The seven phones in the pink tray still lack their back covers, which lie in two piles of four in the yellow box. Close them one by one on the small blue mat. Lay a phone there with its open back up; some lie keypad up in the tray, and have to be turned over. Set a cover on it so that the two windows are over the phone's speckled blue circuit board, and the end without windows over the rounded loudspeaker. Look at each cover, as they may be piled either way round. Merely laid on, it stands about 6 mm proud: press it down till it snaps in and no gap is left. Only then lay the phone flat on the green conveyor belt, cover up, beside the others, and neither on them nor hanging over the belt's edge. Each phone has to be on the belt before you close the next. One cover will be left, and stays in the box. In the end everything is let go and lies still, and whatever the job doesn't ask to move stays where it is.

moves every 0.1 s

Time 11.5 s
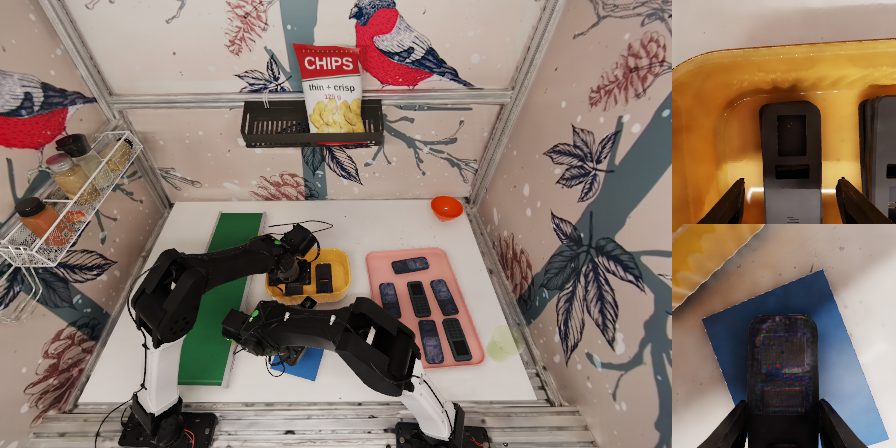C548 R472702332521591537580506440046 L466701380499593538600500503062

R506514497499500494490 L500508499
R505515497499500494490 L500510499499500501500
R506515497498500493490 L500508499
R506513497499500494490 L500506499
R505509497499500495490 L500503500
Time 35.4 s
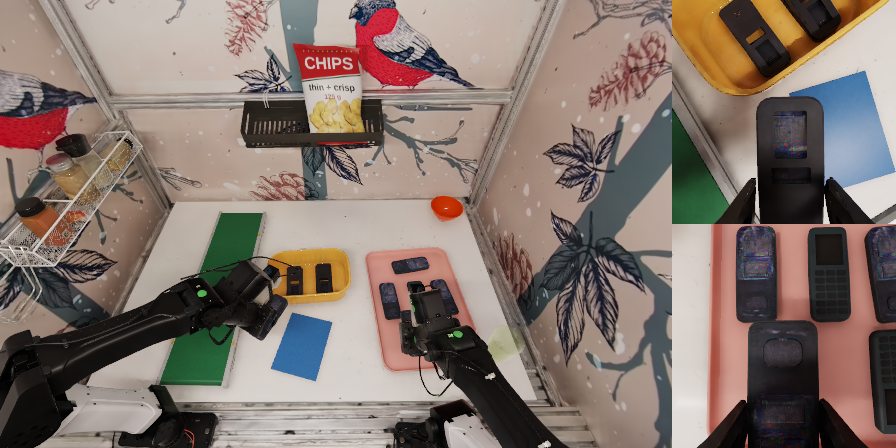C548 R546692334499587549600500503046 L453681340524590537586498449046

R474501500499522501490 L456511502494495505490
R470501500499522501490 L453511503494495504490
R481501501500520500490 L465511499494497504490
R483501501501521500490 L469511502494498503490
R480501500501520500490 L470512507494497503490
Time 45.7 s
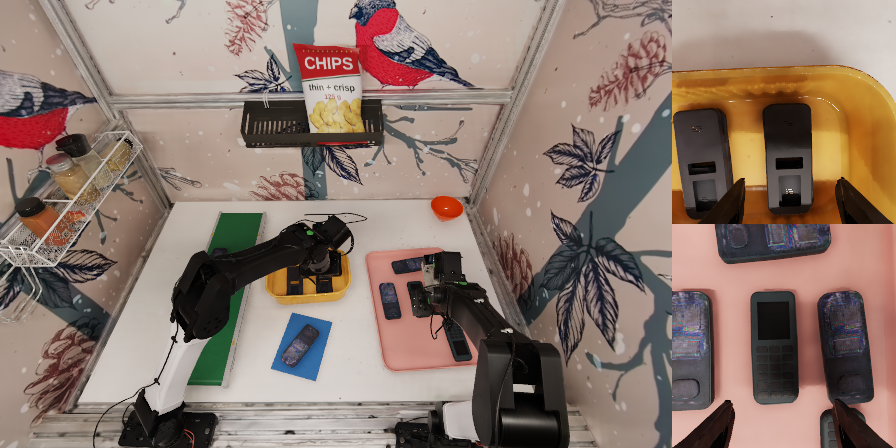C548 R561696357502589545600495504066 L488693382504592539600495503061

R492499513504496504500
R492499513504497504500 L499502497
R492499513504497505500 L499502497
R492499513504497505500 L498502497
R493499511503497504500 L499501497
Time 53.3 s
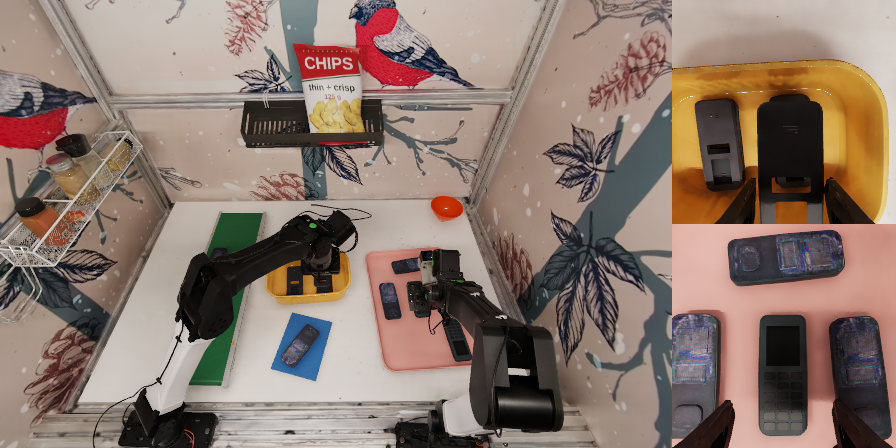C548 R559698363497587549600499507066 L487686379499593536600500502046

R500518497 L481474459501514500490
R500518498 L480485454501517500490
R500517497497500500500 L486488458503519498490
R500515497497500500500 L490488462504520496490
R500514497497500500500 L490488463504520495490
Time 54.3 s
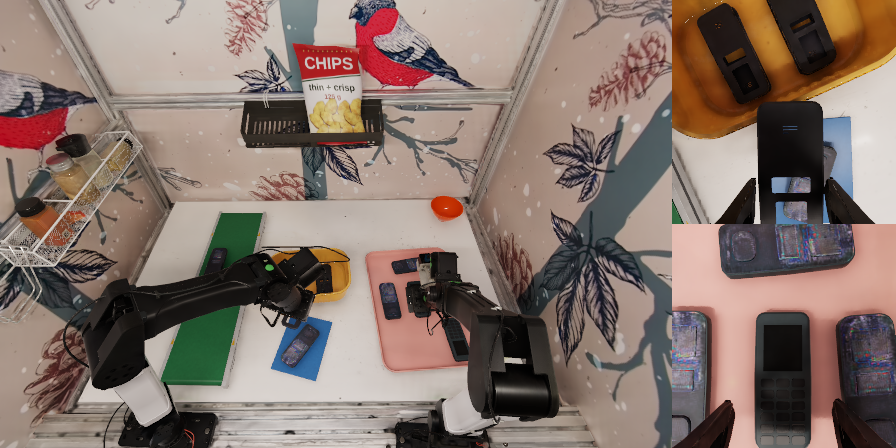C548 R559702363497588548600500507066 L472684346509594532594503465046

R500513496497500500500 L495495475504514495490
R500513495497500500500 L495505474503515496490
R499513495496500500500 L490512467502516497490
R500512495497500500500 L496505475503513497490
R500512495497500500500 L502506485504510495490
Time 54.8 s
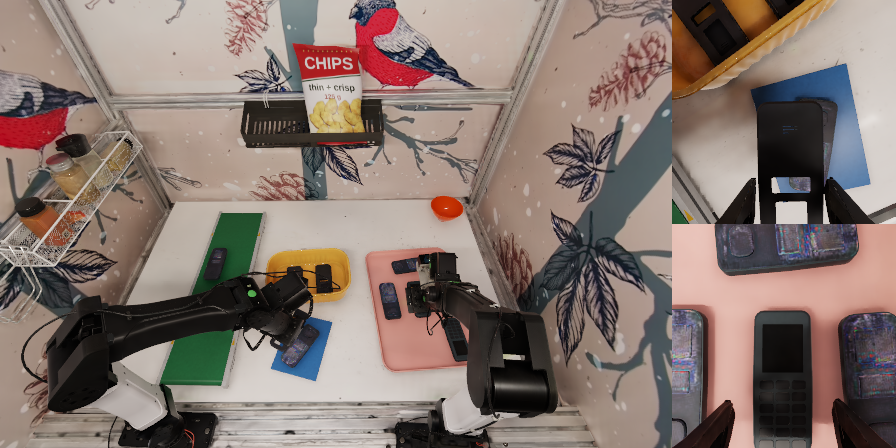C548 R559703363497588547600500507066 L468688335514595529587502451046

R499512495497500500500 L505509492504508495490
R499512495497500500500 L503514491503507496490
R500513495497500500500 L503512492503507496490
R499512495497500500500 L505507494503506495490
R499512495497500500500 L505503497503505495490
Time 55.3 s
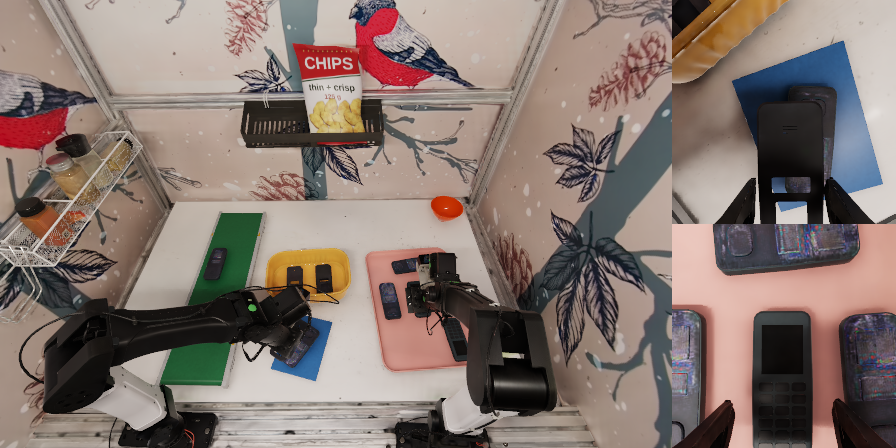C548 R559704363497588547600500507066 L468695332516594529584502446046

R499512495497500500500 L505501498503504495490
R499512495497500500500 L504502497503504495490
R499511495497500500500 L503503496502504496490
R499508496 L502504496502504496490
R500504499 L503502496502504496490
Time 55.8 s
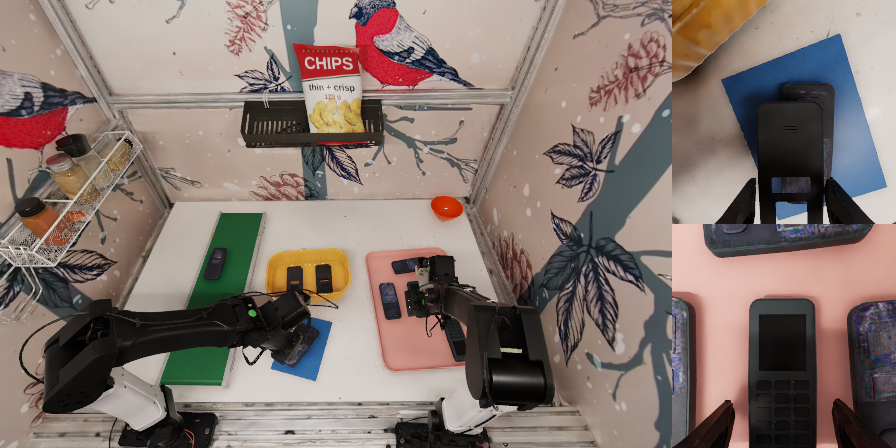C548 R559707362497590544600500507066 L468698331518594529583502444046

L503501497502503496490
L503498498502503497490
L503497499502503497490
L502497499502502497490
L502497499502502497490
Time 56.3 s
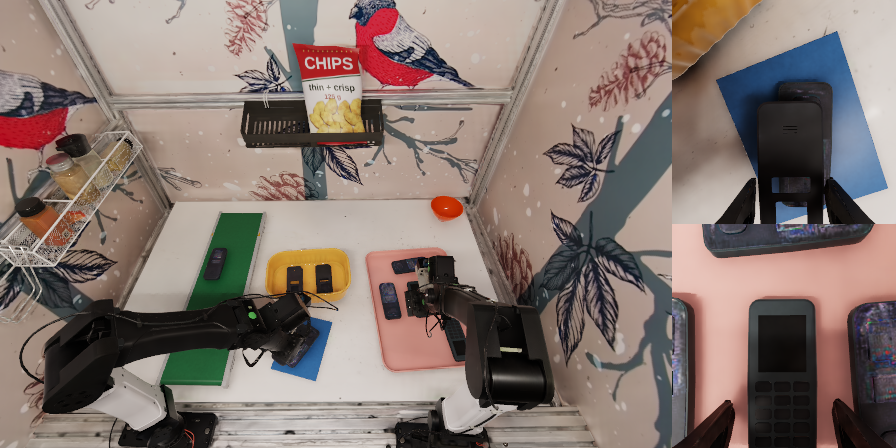C548 R560707362497590544600500507066 L469699330519594529582501443046

L501497499502502497490
L501496499502502498490
L501496500501501498490
L502497500
hold
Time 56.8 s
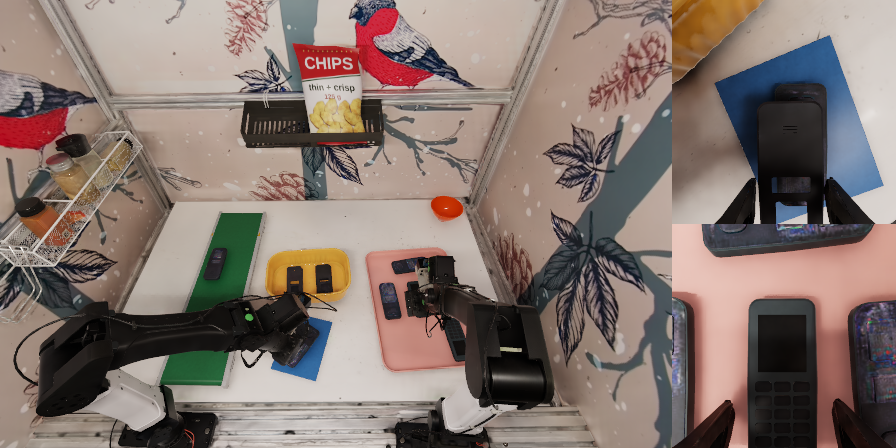C548 R560707362497590544600500507066 L469698330521593530581500441046

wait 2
L503501501501500499490
L506502502501500498490
L509502503502500497490
L510503504502500497490
L510504504
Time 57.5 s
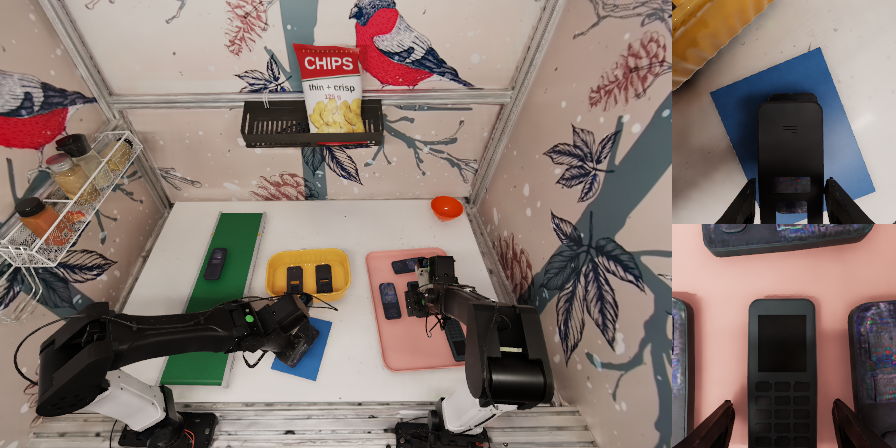C548 R560707362497590544600500507066 L471697331525591532581498441046

L509506504501499498490
L509507504
L508507504501499499490
L505506503
L504505503
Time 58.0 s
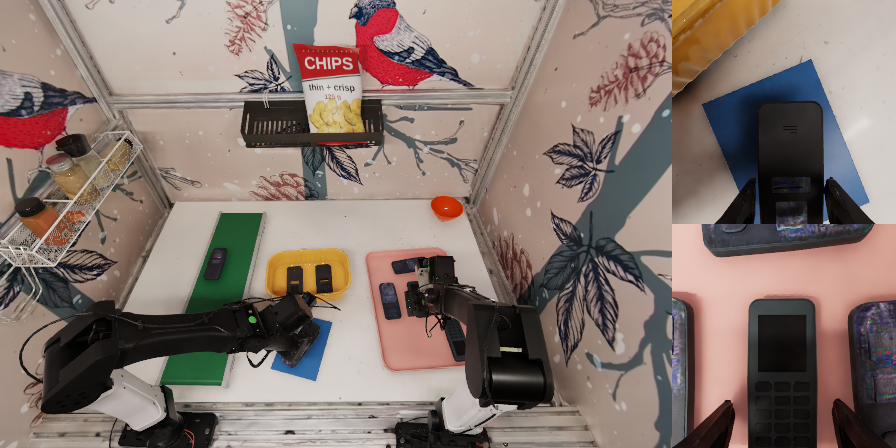C548 R560707362497590544600500507066 L474698332528590533580497440046

L502505502
L501506501
L500506501
L500506501
L499505501
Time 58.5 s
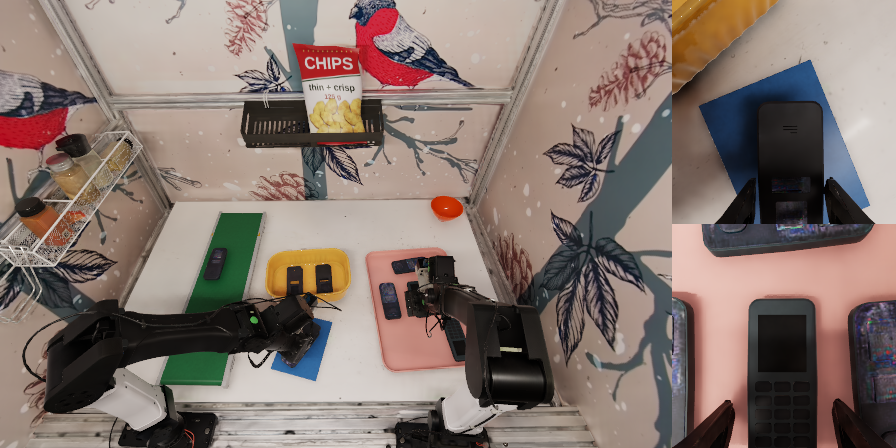C548 R560707362497590544600500507066 L474699332527590533580497440046

L500502501
hold
hold
L500499502
L500499502
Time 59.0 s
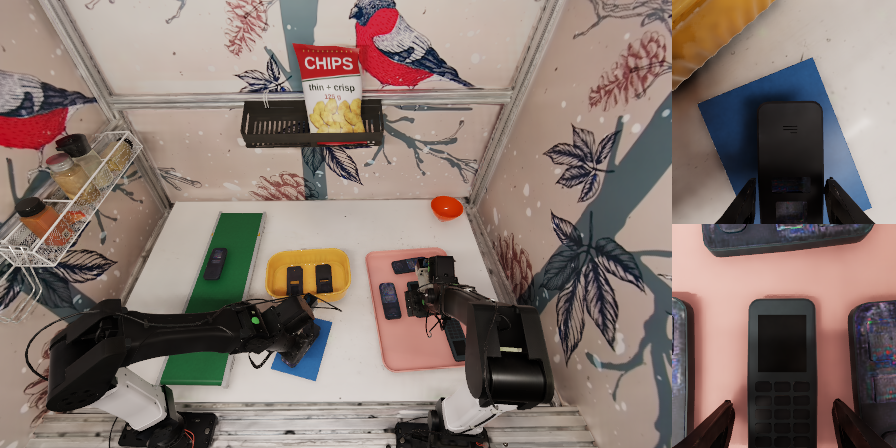C548 R560707362497590544600500507066 L474699332527591533581497441046

hold
hold
L500502501
L499504500499500501490
L499506500
L497508499498500503490
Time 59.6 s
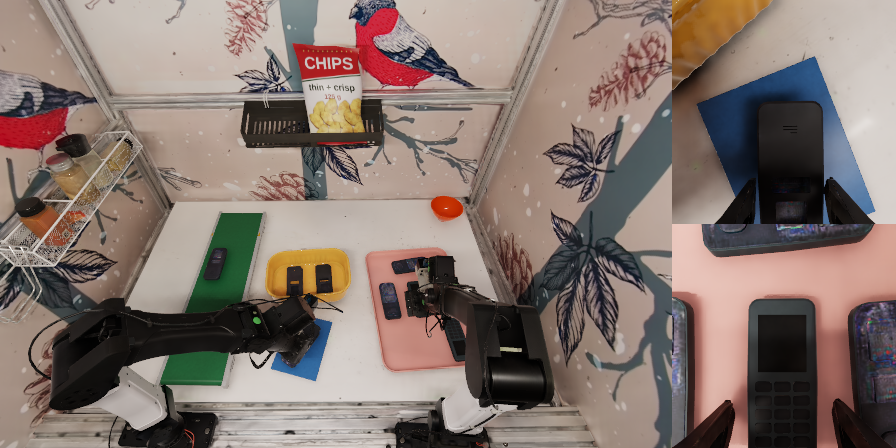C548 R560707362497590544600500507066 L474700332526591533581498441046

L498508499498500502490
L498507499498500502490
L498507498498500502490
L498508498498500502490
L496509497498500503490
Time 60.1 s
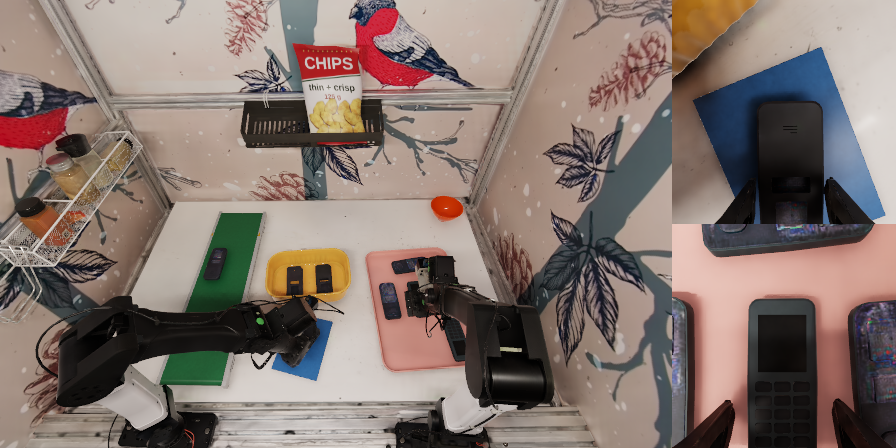C548 R560707362497590544600500507066 L474702332523592532581500442046

L494512496497500504490
L491516494496500505490
L489519492495500506490
L485524490494500508490
L481527487492501509490
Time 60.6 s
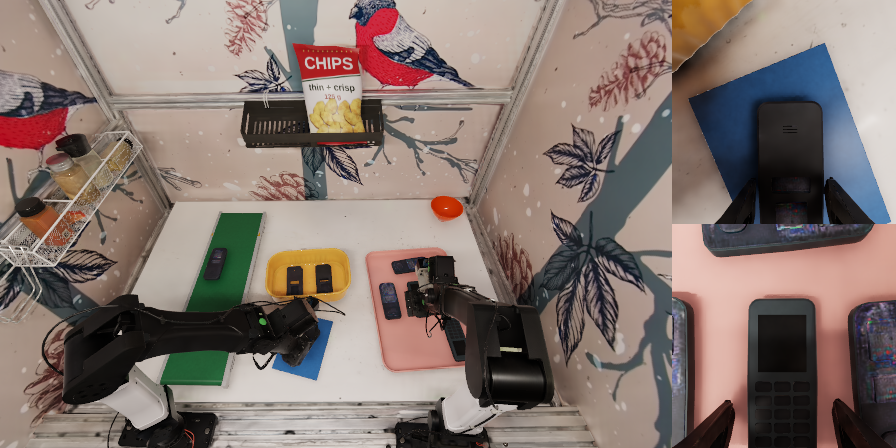C548 R560707362497590544600500507066 L474704332523592532581500442046

L481525486493501509490
L482524486493501508490
L487517489494501506490
L491510493496501504490
L494505495497501503490
L497501497498501501490
L497501497
L496501497
L497501497
L497501497
L497501496
L497501496
L497501496
L497501496
L497501496
L497501497
L498501497
L498501497
L498501497
L498501498
L498501498
L498501498
L499501498
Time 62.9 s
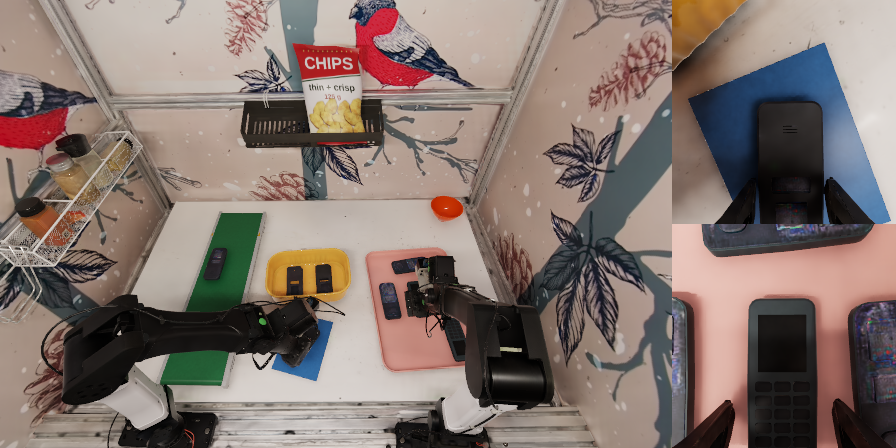C548 R560707362497590544600500507066 L474704332523592531581500441046

hold
hold
hold
R500500500499500500471 L500496500501499499490
R500500500499500500471 L501491501502499498490
R500500500499500500485 L502485502503499496490
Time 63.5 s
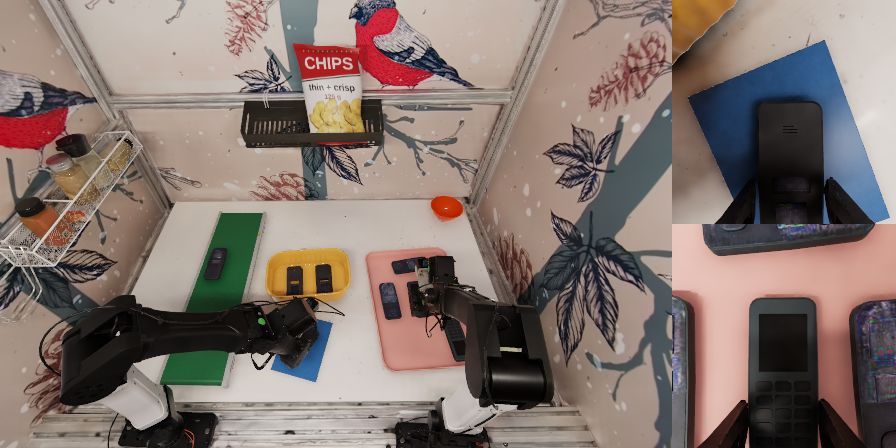C548 R559707362497590544600500507046 L473703330522593529580500441046

R500500500500500500492 L505480505504499493490
R500495502501500500492 L504474509506499492490
R500490503503500500492 L503471511507499492490
R500482504504500499490 L496469514507498494490
R500473504506500499490 L490469515506498496490
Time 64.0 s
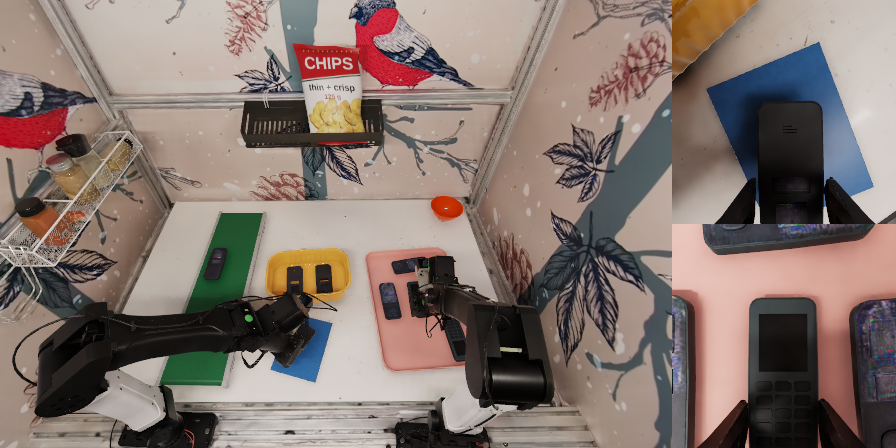C548 R559707361497590543600500507046 L470697330525593529580497440046

R501463503507500499490 L486469515505498497490
R501454505508500499490 L486468515505499498490
R501456507508500499490 L491470514505500498490
R501462507507500499490 L496473514505500497490
R501475505505500500490 L503478514506500496490
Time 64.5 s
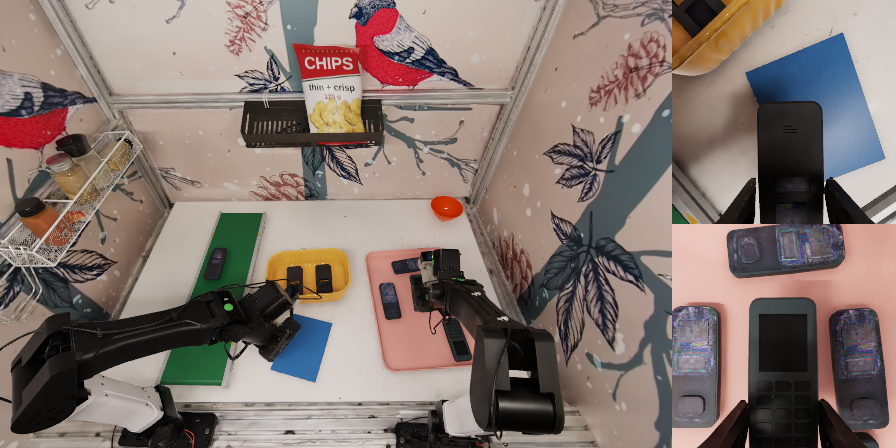C548 R559697361497589546600499507046 L462691330521594527581499441046

R501482504504500500490 L507483513507499496490
R501484506505500500490 L510484514507499495490
R500483509506500499490 L512484515508499494490
R500482510507500499490 L513483515508499493490
R500482511507500499490 L514483516508499493490
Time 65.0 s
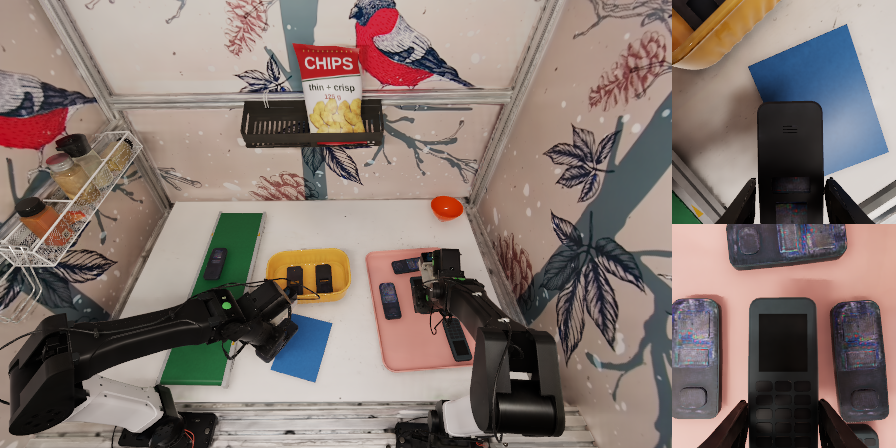C548 R559696360497589545600500507046 L461690330521594526580499440046

R501483510507500500490 L513484515508499493490
R501488508505500500490 L510488513507499495490
R501495504 L505494509505499497490
R500499503 L501498506
R499500502 L500500503
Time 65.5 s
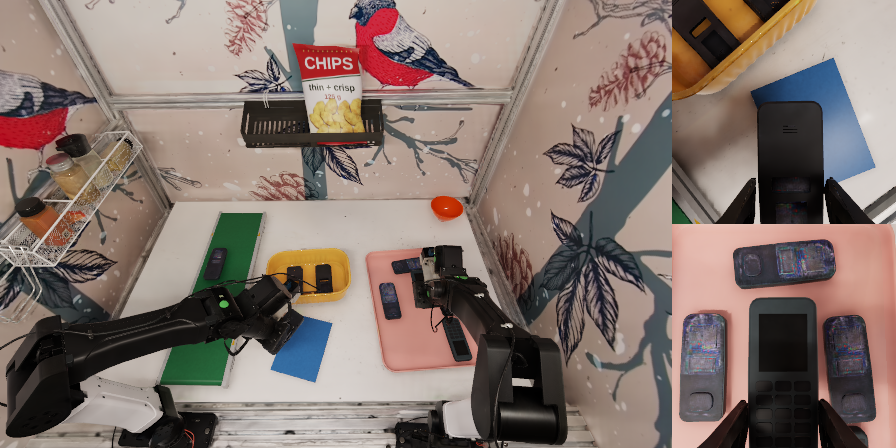C548 R560693362498587549600499507046 L464686334526591532580498441046

R499500502
hold
hold
L499501499
L499501499
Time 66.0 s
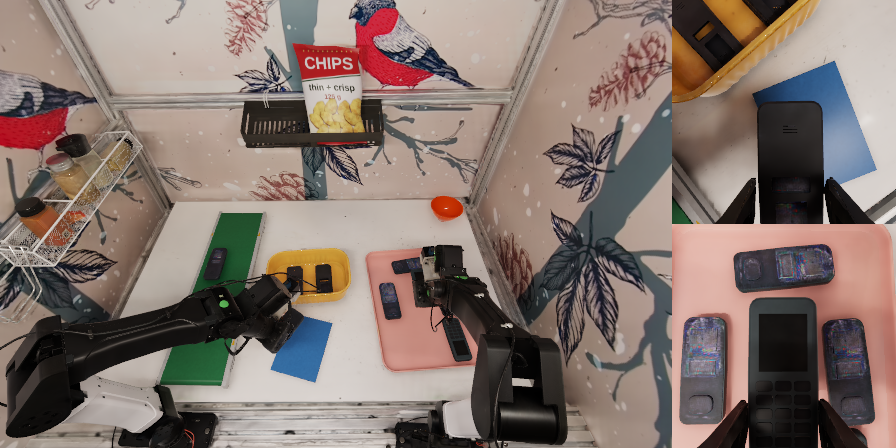C548 R560693362498587550600499507046 L464686334526591533581498441046

L499501499
L499501499
L499501499
L499501499
R495499498499500502490 L492501502499499501490
R490496497499500505490 L486500504499498501490
R481490494499500509490 L473499509499496501490
R472485492499500513490 L464500510498496501490
R473483492499500513490 L466504506497497502490
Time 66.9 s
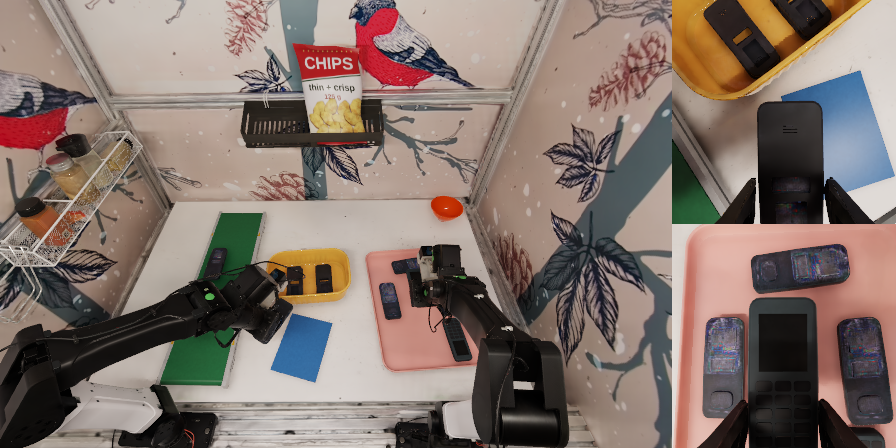C548 R555691361491586550600506507046 L456684340524590537585499447046

R472482491499501514490 L466506504496498502490
R471483489498501515490 L466506504495499502490
R467483487497500517490 L461505507495498502490
R475487490497500513490 L474505502496500501490
R475486490497501514490 L476506502495501501490
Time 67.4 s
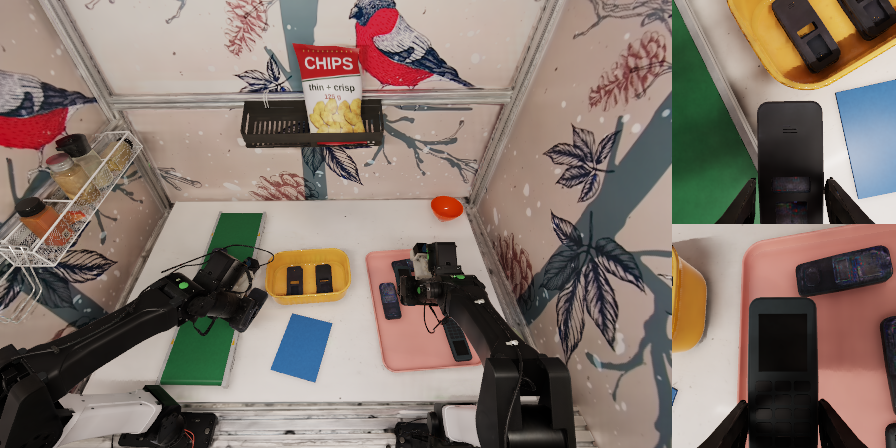C548 R545685359477583550597523506046 L441682346519590539589501455046

R472484490497501515490 L474507504495501500490
R467481488497500517490 L467505510495499500490
R474484491498500513490 L478504506496500500490
R475484491498501513490 L484503510496501499490
R474485490498501514490 L486502517497500498490
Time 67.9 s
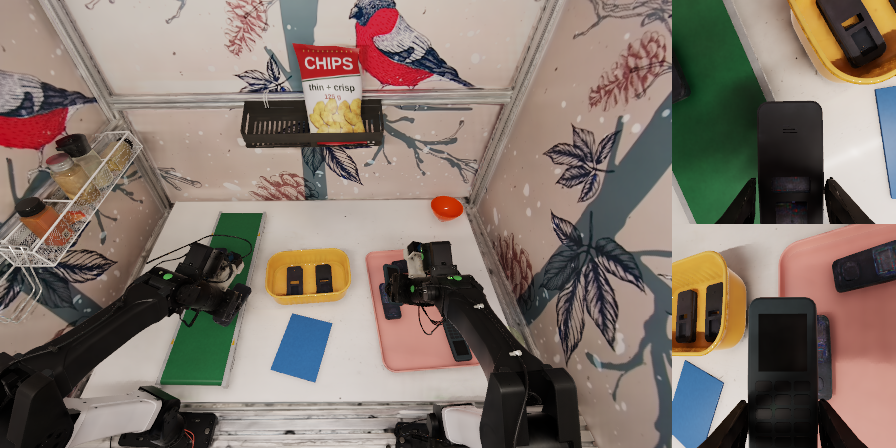C548 R536680357464579549592538505046 L429683351515591538592502460046

R469483488498500517490 L480501527497498498490
R468482488498500518490 L483500535499497498490
R468484489498500519490 L489500540500497497490
R468487489497500519490 L493500543500497496490
R469489489497500519490 L496500546501497496490
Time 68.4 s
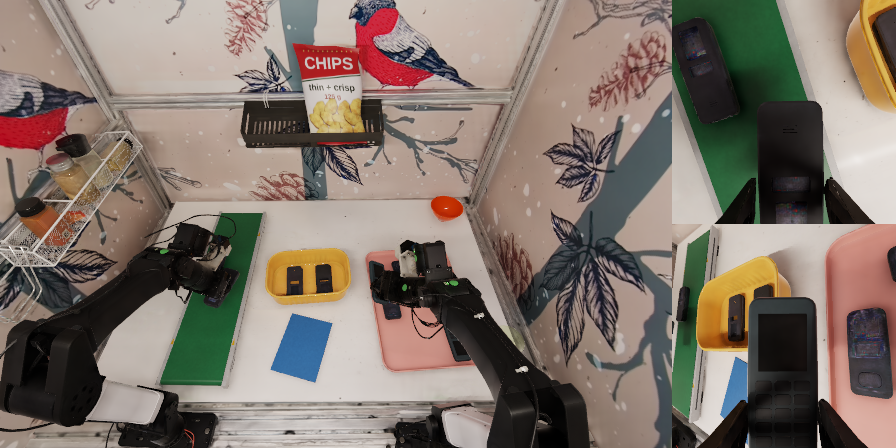C548 R525674354449571549583556505046 L419683365510592538595502469046

R469491489497500519490 L499500547501496496490
R470490489498501519490 L501500547502496496490
R471490491499501519490 L502501547501495496490
R471488492499500519490 L500502548501494497490
R472488493499500519490 L500503548501493497490
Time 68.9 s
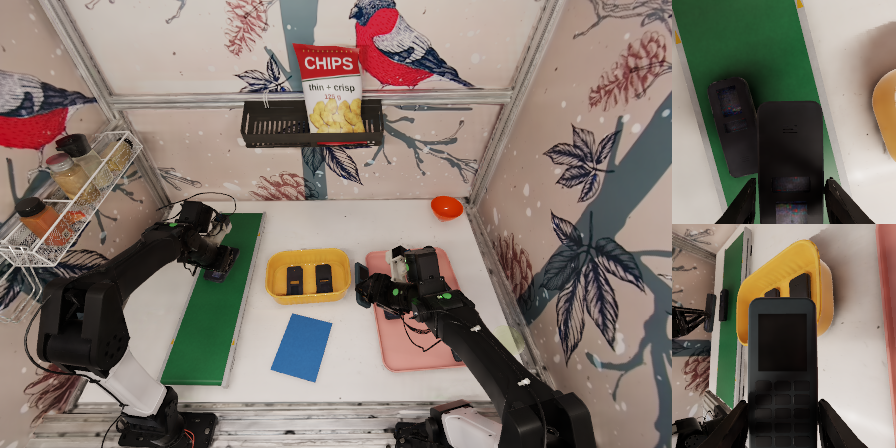C548 R514671351435560548569573502046 L417683384508591540597502475046

R473488494500500519490 L499504547501492497490
R473489493500500519490 L497504546500491497490
R474488494500500519490 L496505546500490497490
R474488495501501520490 L495506545499490498490
R475487496501501520490 L495508542498490498490
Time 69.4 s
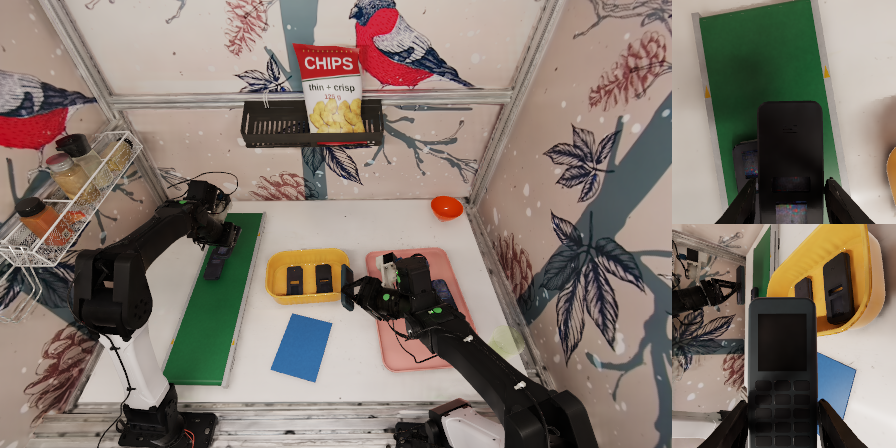C548 R504670348425546547552585499046 L416682404506589545599501484046

R476487496502501520490 L495509541497491498490
R476484497503501520490 L494511540497490498490
R476484497503501520490 L494513539496490498490
R478486497502501519490 L494516536496490499490
R485489500502502514490 L496516521495493499490
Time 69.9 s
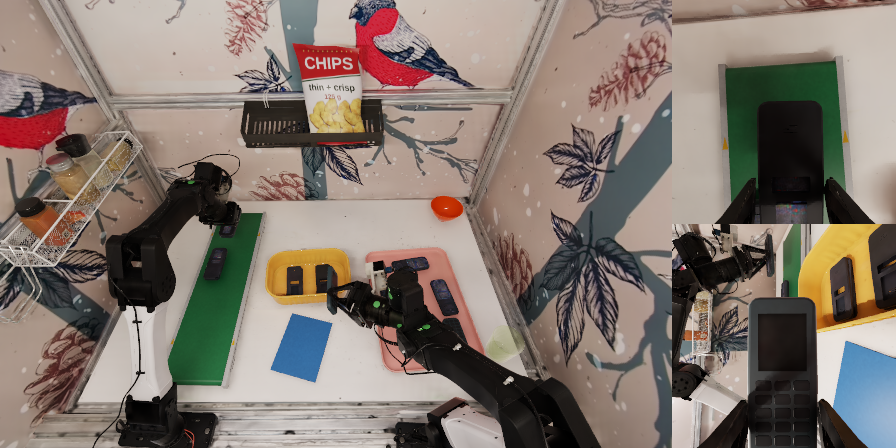C548 R495667345416529546532595499046 L414682423502588547600501494046

R486490501502503515490 L497526509493495499490
R485490501502503516490 L498532501492496499490
R483493499501503516490 L499534504492496499490
R489493501502503512490 L500530503494497499490
R490488501503504512490 L500525502495498499490
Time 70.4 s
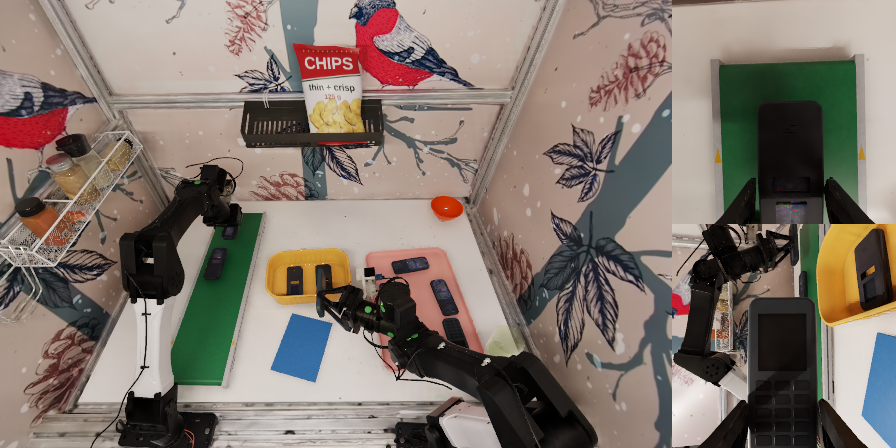C548 R488667343412517545517598496046 L413689425501591542600501496046

R491487502504504513490 L500520499496498499490
R490492500503503512490 L500520500496498499490
R492495500502503511490 L501522500496498499490
R497493501502504508490 L501521500496498499490
R498491500503503508490 L501521500496498499490
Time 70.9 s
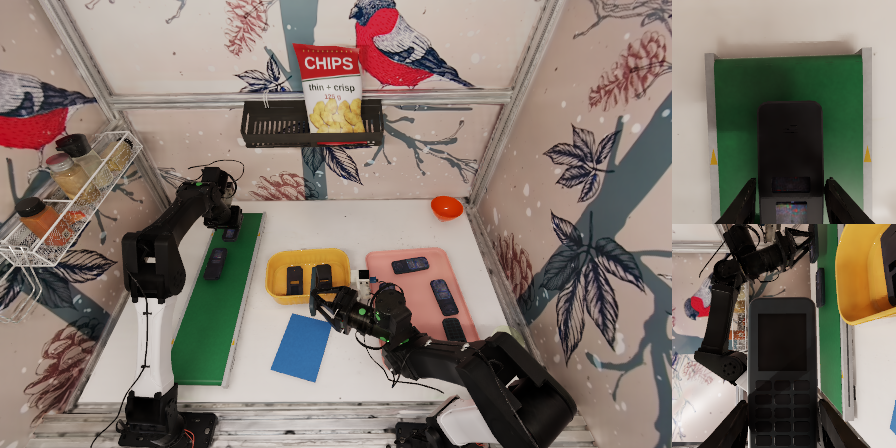C548 R484665343411507546506600497046 L413691425500591541600501497046

R498492500503503507490 L501521500496498499490
R497497499502503506490 L501522500496498499490
R498500499501503505490 L501522501496498499490
R500500500501503503490 L501518501497498499490
R502499501501503502490 L501515501498498499490
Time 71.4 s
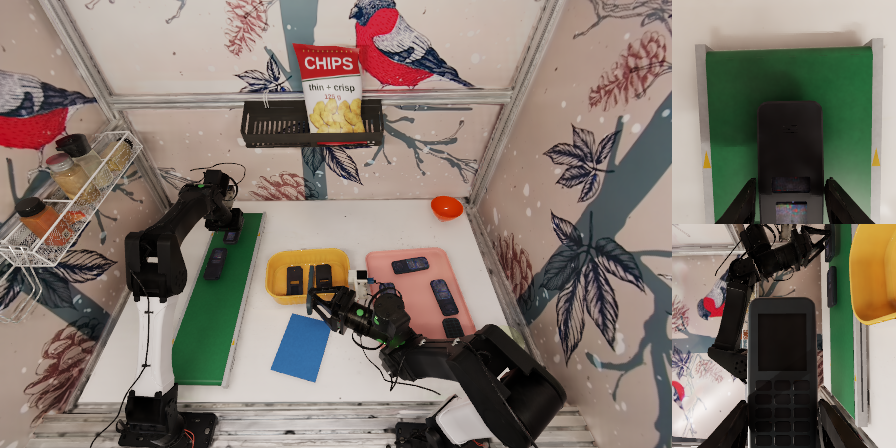C548 R482663343411501546500600498046 L413694425500592539600501497046

R502500500501503501490 L501512501
R502501500 L501512501
R502501500 L501512501
R502501500 L501512500
L501510500
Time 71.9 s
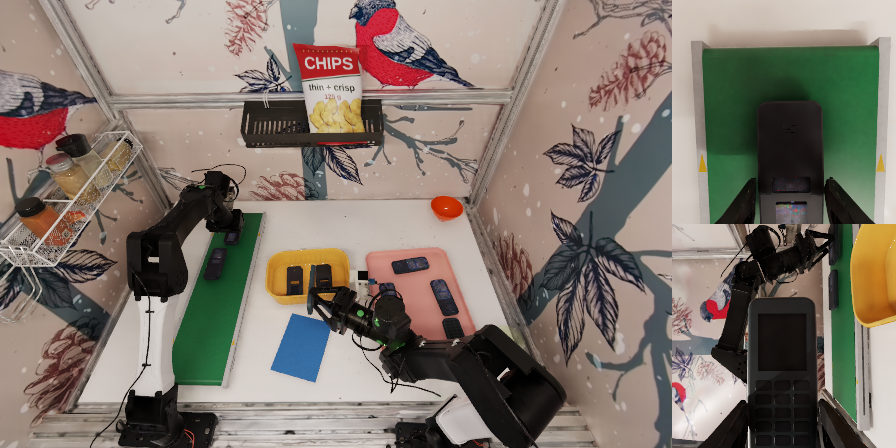C548 R483663343412500548500600499046 L413696425500593538600501498046

L501506500
hold
hold
hold
R500502500
hold
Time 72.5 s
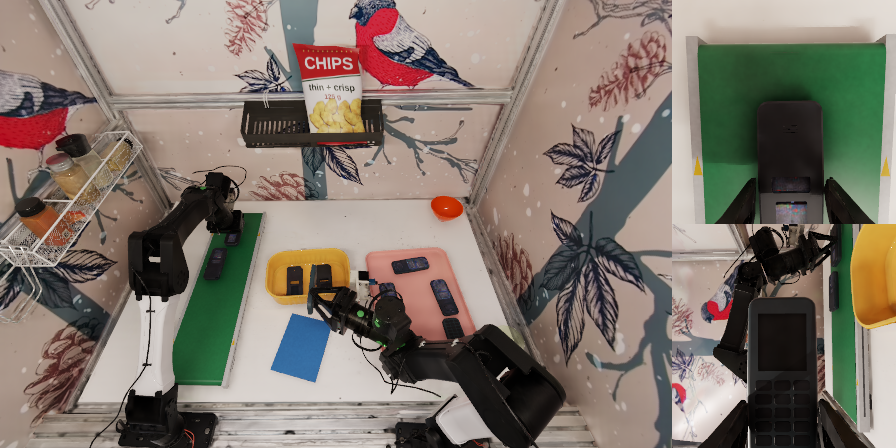C548 R483663343413500549499600499046 L413697425500593538600500499046

hold
hold
hold
L501499499499501500517
L501499499499501500517
L501499499499501500512
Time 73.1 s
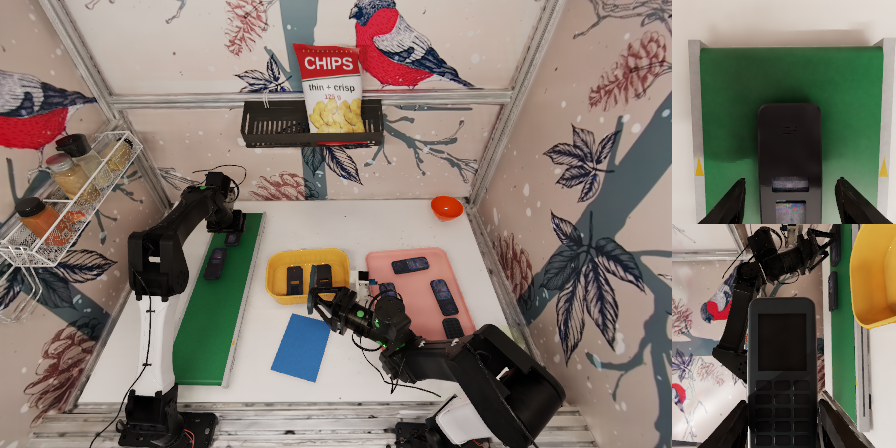C548 R483663343413500549499600499046 L413697426500592538600500499061

L500500498
L500495498500500500500
L500488499501500500500
L500479499503500500500
L500469500504500500500
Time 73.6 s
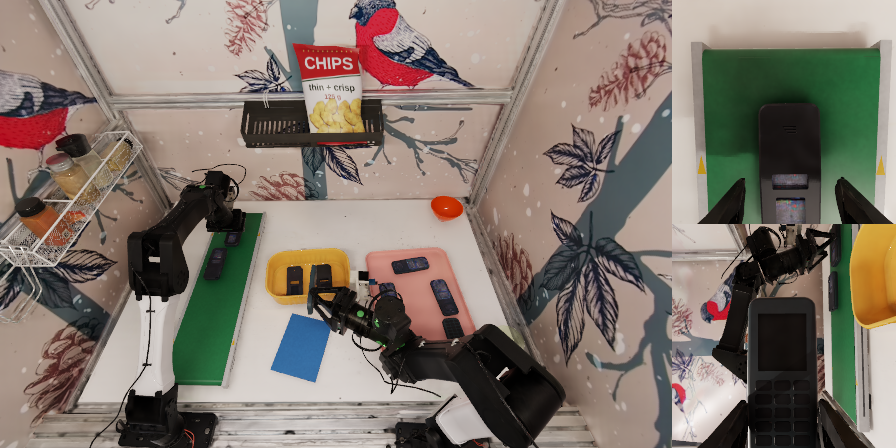C548 R483663343413500549499600499046 L413696426500592538600500499061

L504455494504500496525
L508441488504501492525
L514443476504501486513
L520449466504500480500
L517464469503500482500
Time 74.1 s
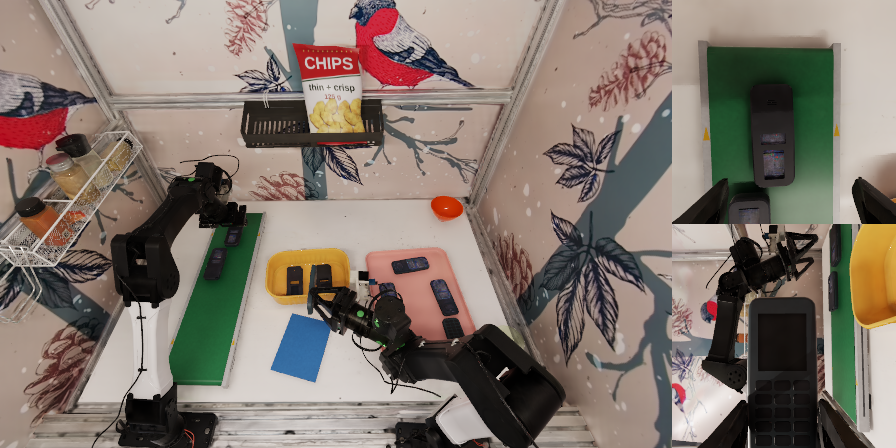C548 R483663343413500549499600499046 L416683418511591539599489498086

L519474470502500479500
L522479472503500477500
L519484475502500480500
L521476474504500479500
L524470475506500476500
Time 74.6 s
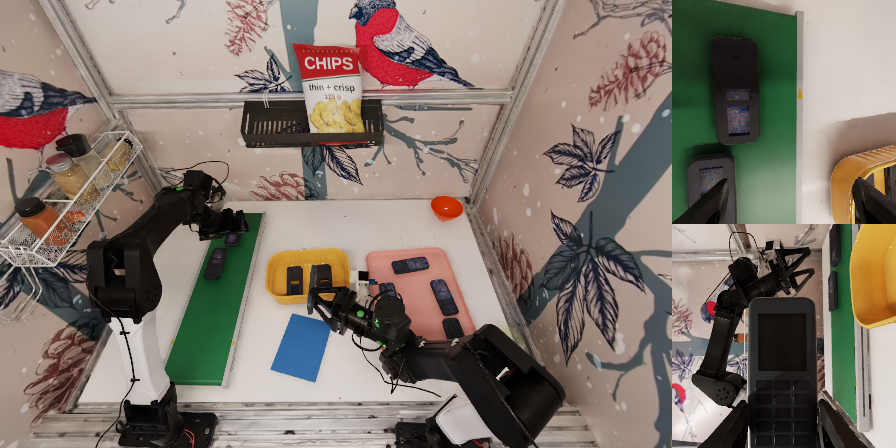C548 R483663343413500549499600499046 L422680407530588537595468499086

L521474477505500480500
L522473475505500478500
L525473473505500477500
L521478474503500480500
L523475473504500478500
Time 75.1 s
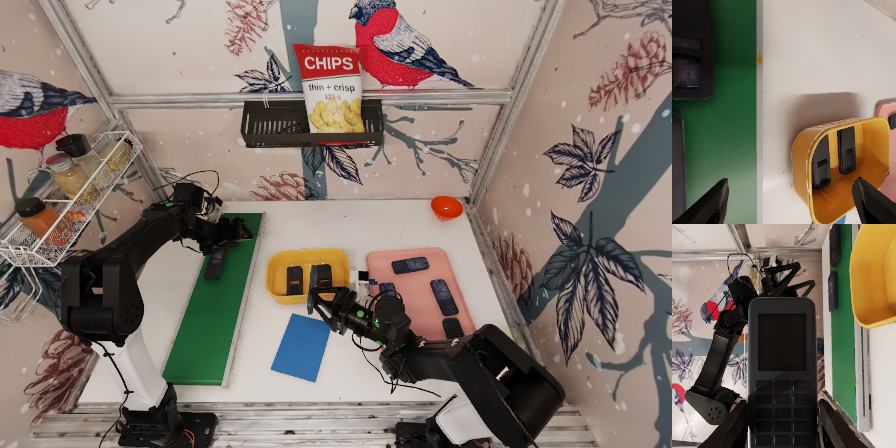C548 R483663343413500549499600499046 L429675395549578538585447501086

L525474473505501477500
L522479473504501479500
L524476473504501478500
L527475472505501477500
L525478473504501479500
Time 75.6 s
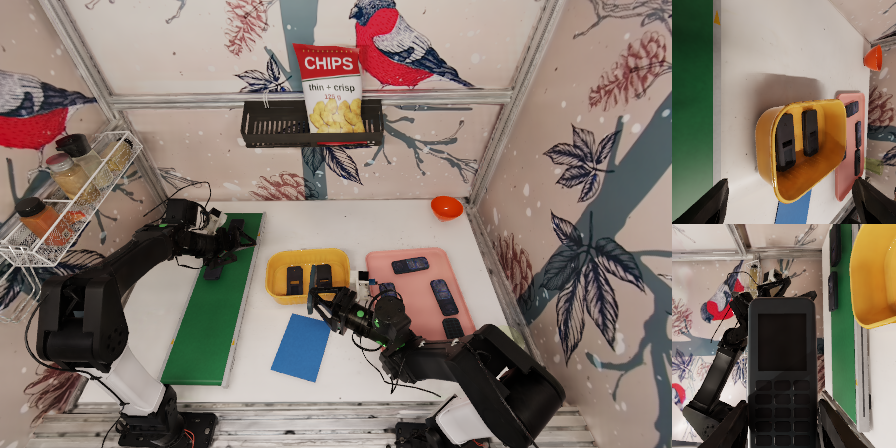C548 R483663343413500549500600499046 L436672384565565539570429502086

L528477471504502478500
L531476470505502477500
L529479470504502479500
L531477470505502478500
L531475471506502477500
